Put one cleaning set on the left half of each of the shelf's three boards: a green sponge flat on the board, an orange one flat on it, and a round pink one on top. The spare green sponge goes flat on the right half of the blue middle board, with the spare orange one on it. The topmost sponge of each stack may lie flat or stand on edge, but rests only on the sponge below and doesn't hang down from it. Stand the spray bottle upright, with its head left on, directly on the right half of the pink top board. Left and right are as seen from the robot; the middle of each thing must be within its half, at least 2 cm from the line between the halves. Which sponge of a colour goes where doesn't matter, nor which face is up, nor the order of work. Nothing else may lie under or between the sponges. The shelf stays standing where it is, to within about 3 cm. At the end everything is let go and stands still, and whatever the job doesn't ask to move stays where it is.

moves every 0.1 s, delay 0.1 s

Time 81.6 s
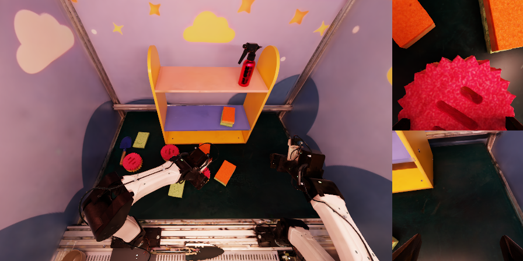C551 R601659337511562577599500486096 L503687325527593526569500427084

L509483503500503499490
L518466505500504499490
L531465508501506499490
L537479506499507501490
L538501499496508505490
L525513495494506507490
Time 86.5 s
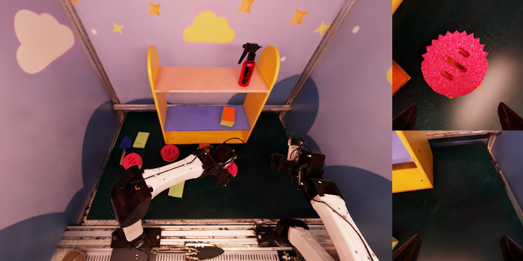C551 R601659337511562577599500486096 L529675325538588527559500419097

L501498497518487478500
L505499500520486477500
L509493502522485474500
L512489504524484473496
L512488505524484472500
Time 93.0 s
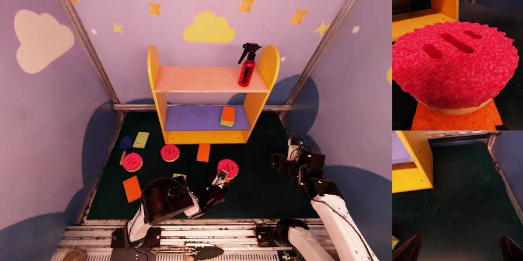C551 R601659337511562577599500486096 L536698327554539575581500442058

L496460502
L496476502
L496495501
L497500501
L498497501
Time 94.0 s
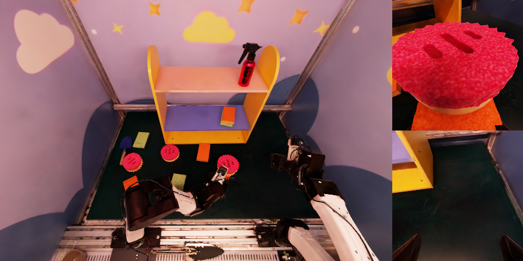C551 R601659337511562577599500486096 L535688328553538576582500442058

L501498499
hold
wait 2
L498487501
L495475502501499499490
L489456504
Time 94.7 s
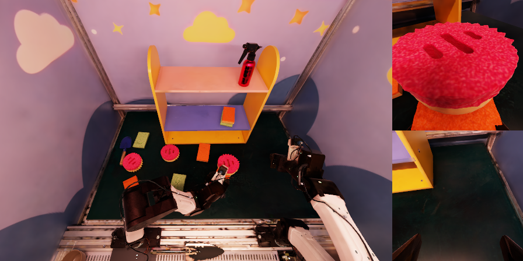C551 R601659337511562577599500486096 L535685328554537576582500442058

L485447506502498500490
L481443508501497501490
L481444508501497502490
L481446508500498504490
L480448508500498505490
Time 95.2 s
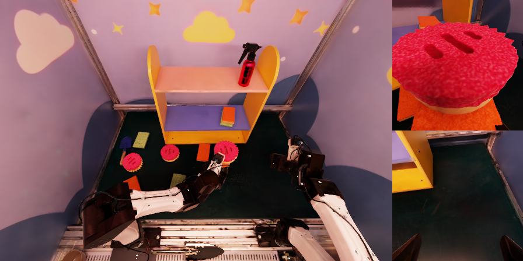C551 R601659337511562577599500486096 L529658331553529580584496445058

L480449509499498506490
L480450510499498505490
L480450511499498505490
L480451512499498505490
L480450513499499505490
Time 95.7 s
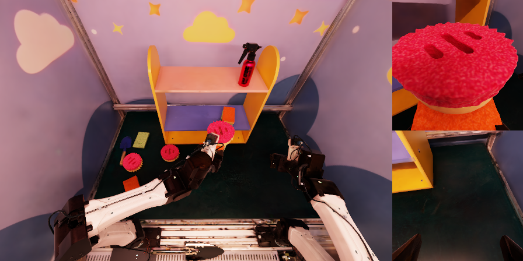C551 R601659337511562577599500486096 L521631336549524584586497450058

L480450515499499505490
L479451518499499505490
L479452520499499504490
L480455526499499504490
L482461531498499505490
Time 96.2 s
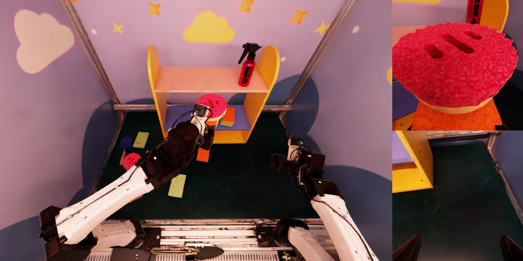C551 R601659337511562577599500486096 L509603344544519588589497455058

L484472540496499506490
L485480545495499506490
L488492545495500506490
L491500542495501505490
L494505540495501504490
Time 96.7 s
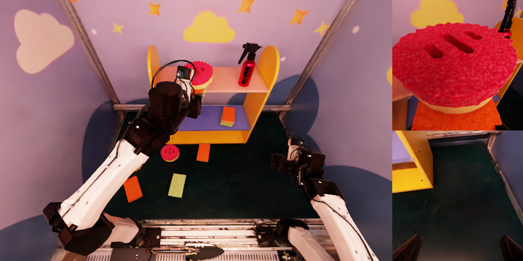C551 R601659337511562577599500486096 L498585361537518591593499463058

L501507529496502503490
L500509531496502502490
L498510534497501502490
L494508543
L497509535
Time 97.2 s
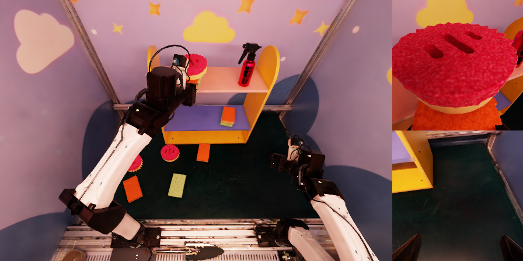C551 R601659337511562577599500486096 L493584374534521592594500465057

L499514533497501501490
L500515531497501501490
L499513533
L497514533498500500490
L499517527
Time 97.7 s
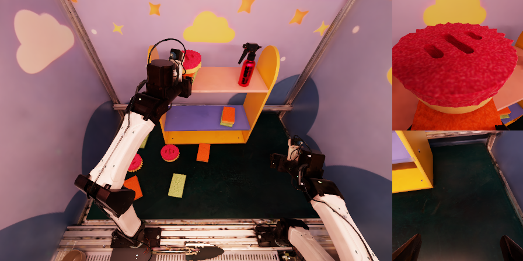C551 R601659337511562577599500486096 L489587386531522592595500468057

L502516521
L504514517500501500490
L504512517
L505514518
L504515517
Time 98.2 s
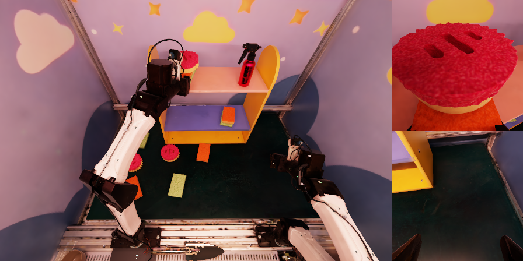C551 R601659337511562577599500486096 L487589390531523592595500469057

L505518517
L506519515
L506520515
L506517513
L505510511
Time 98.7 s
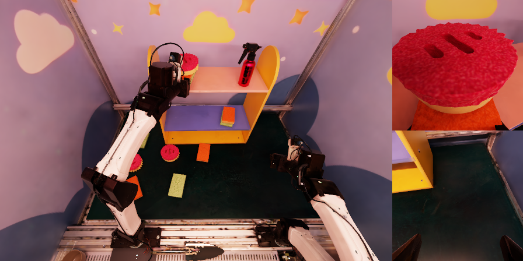C551 R601659337511562577599500486096 L487593392530525592595500469057

L505504510
L504504509
L504505509
L504505509
L504506508
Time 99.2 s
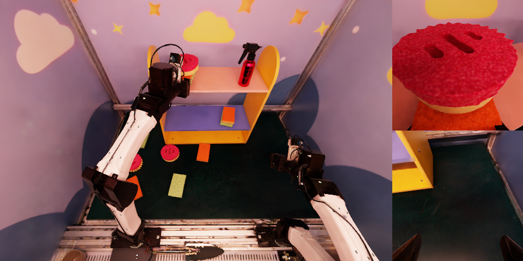C551 R601659337511562577599500486096 L487593393531523592595500469057

L504508507
L503507505
L501504502
hold
hold
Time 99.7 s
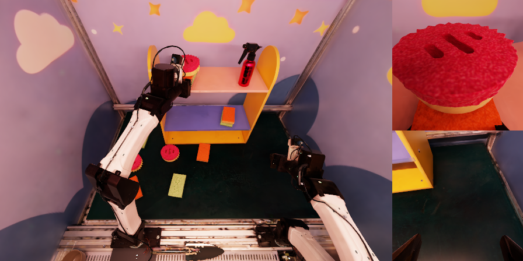C551 R601659337511562577599500486096 L488595395531524592595500468057

hold
hold
L499499499500500500540
L499499499500500500540
L500499499500500500532
hold
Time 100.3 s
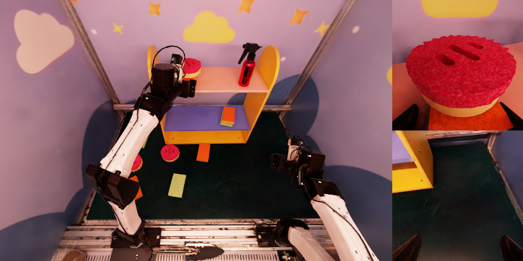C551 R601659337511562577599500486096 L488595395531523592595500468095

hold
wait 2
L497497489
L494495480
L492489466498500501500
L490480455
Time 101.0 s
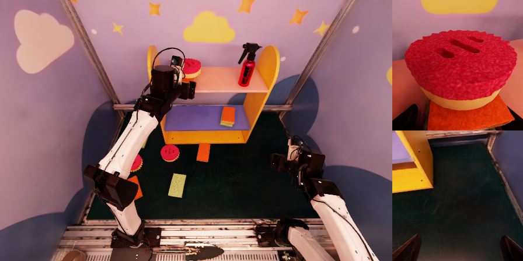C551 R601659337511562577599500486096 L488597393531525592595501468096

L491480458
L493485455497499500500
L497492455494499501500
L497498454491498502500
L495504466492498502500
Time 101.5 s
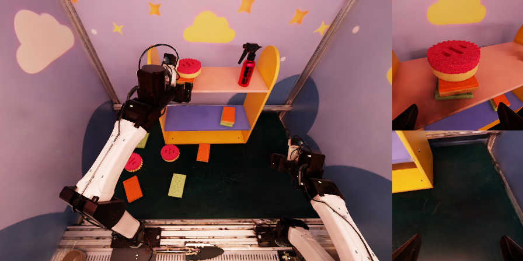C551 R601659337511562577599500486096 L485587377533523592594501466096

L493508465491497502500
L493512461490496502500
L495514453489496503500
L495511464491497502500
L491517467491496502500
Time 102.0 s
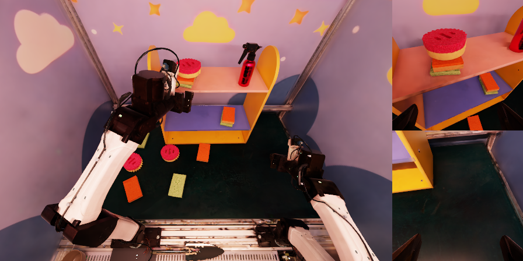C551 R601659337511562577599500486096 L486587362533530589594501465096

L490528469490495502500
L492538464488494503500
L494528472491495502500
L492526474493495502500
L490530476493494502500
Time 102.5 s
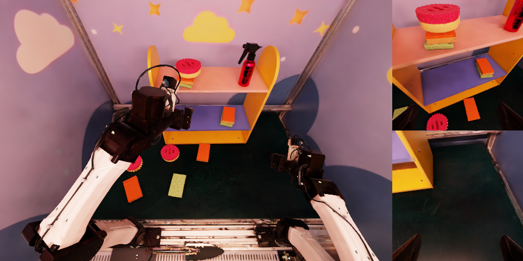C551 R601659337511562577599500486096 L485595350531538587594500466096

L490539472492494502500
L492528479494495501500
L491528481495494501500
L491530481495494501500
L492539477494494502500
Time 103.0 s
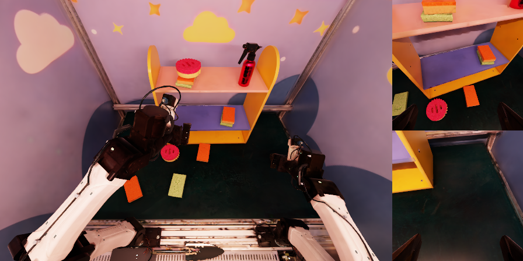C551 R601659337511562577599500486096 L483606341528545585595500468096

L493527484496494501500
L492525486496493500500
L491528485496493500500
L491538481495494501500
L492528486497494501500
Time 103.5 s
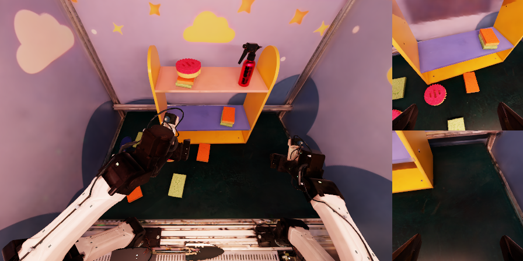C551 R601659337511562577599500486096 L482620333525552582595500470096

L493526487497494500500
L493528487497493500500
L492538483496493501500
L491528488497493501500
L491527489497493501500
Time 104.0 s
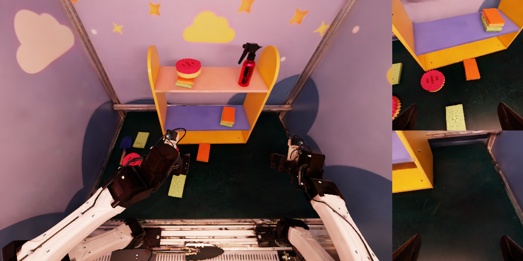C551 R601659337511562577599500486096 L481633326523557579596500471096

L491529489498493500500
L491539484496493501500
L491530488497494501500
L491528490498493501500
L490531489498493501500
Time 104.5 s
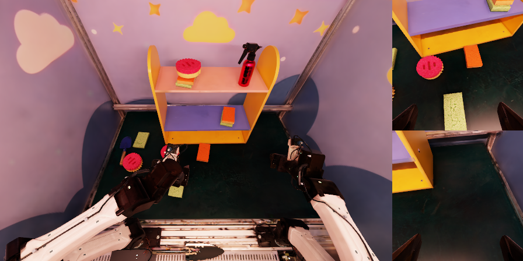C551 R601659337511562577599500486097 L480646320521561576596500474096

L490539485497493502500
L490529490497493502500
L490528491498493502500
L490531490498492501500
L489542486497493503500
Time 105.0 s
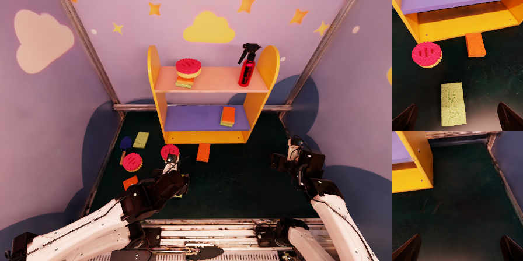C551 R601659337511562577599500486097 L479658315519565574597499476096

L489531490498493503500
L489529492498493502500
L490530493499493501500
L489538490498493503500
L489531492498494503500
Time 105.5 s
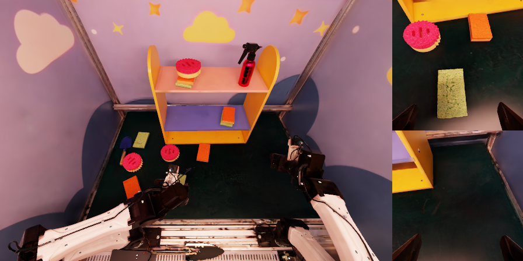C551 R601659337511562577599500486097 L478672310517569570598498478096

L491525498499494502500
L492521502500494502500
L492522502500495503500
L492519501500496503500
L492516501500496503500
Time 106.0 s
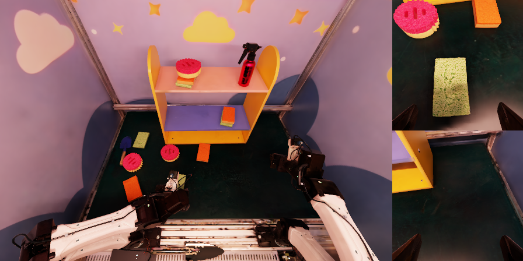C551 R601659337511562577599500486097 L478682308515571568598498480096

L492513501501496503500
L492513501500496503500
L491514501500496504500
L491513501500496504500
L490513500500496504500
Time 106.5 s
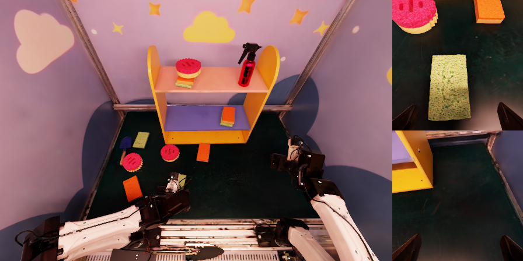C551 R601659337511562577599500486097 L478686308515571569598497481096

L489510500500497504500
L489507500500497504500
L490505500500497504500
L490505500500497504500
L489505499499497505500
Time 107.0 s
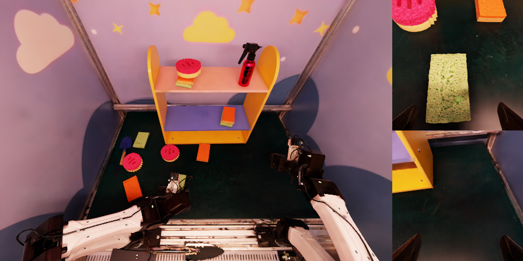C551 R601659337511562577599500486097 L479688309516571569598496482096

L489506499499497505500
L489506499499497505500
L490505499499497505500
L491503499500498504500
L494502500500499503500
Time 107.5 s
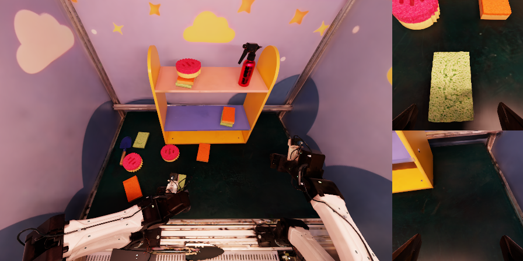C551 R601659337511562577599500486097 L477689308513572568599498483096

L496500500
hold
hold
hold
hold
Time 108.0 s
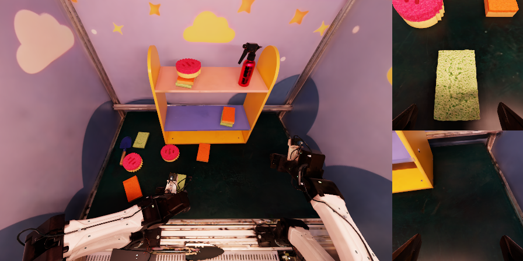C551 R601659337511562577599500486097 L476689308510572568599501484096

hold
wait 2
L502508509500500500493
L502514515500499500493
L505517517
L511514515501503497500
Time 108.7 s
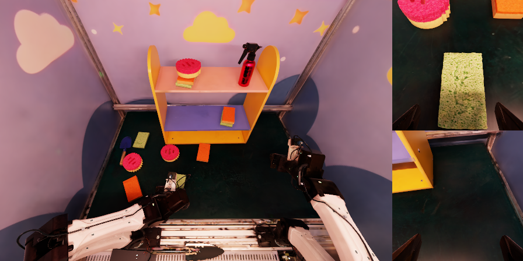C551 R601659337511562577599500486097 L473692311506572569599503488090

L516509514501505495500
L517506513501505494500
L516506511500505495500
L515505507500505495500
L514505506500504495500
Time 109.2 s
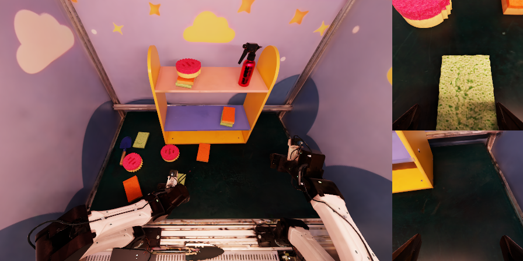C551 R601659337511562577599500486097 L474697316505572569599504489090

L513505506500504496500
L512506507500504496500
L512505506500504496500
L512502504500504496500
L512500502500504496500
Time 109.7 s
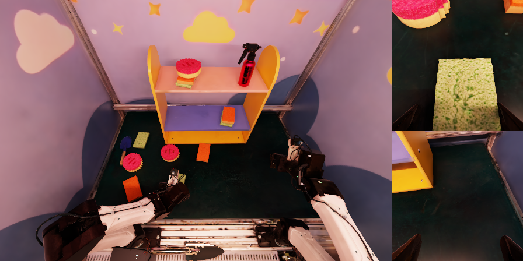C551 R601659337511562577599500486097 L474699318506572569599504488090

L511499501500503496500
L510500501499503496500
L509500500499503496500
L508500500499503497500
L506500500
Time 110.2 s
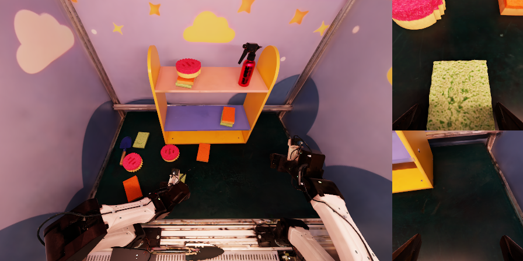C551 R601659337511562577599500486097 L476699318508572569599502486090

L503500500
hold
hold
hold
hold
